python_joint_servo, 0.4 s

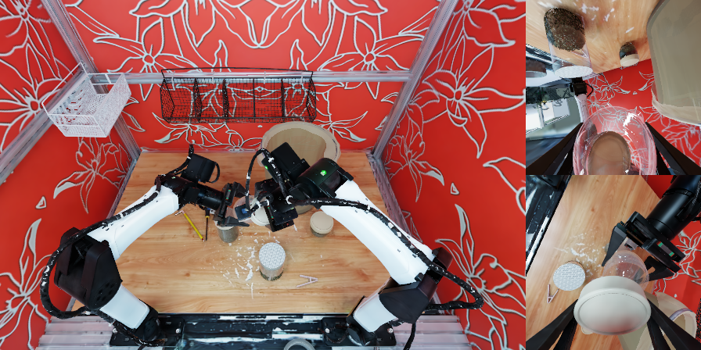R joints 45 89 103 -73 -9 -69, 237 -34 297, 24 46 -86, 84 34 42, 78. L joints -25 93 75 -39 56 -113, 272 13 234, -9 -88 -46, 95 -22 23, 79. Camera -122 -34 865, 65 0 -76, 0 -100 -1
right.servo_j([0.780, 1.558, 1.796, -1.277, -0.150, -1.211])
right.gripper.move(0.078)
left.servo_j([-0.444, 1.615, 1.310, -0.686, 0.982, -1.979])
left.gripper.move(0.079)

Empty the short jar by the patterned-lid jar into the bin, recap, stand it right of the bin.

right.servo_j([0.808, 1.593, 1.801, -1.228, -0.129, -1.212])
right.gripper.move(0.058)
left.servo_j([-0.449, 1.635, 1.301, -0.738, 1.045, -1.994])
left.gripper.move(0.058)
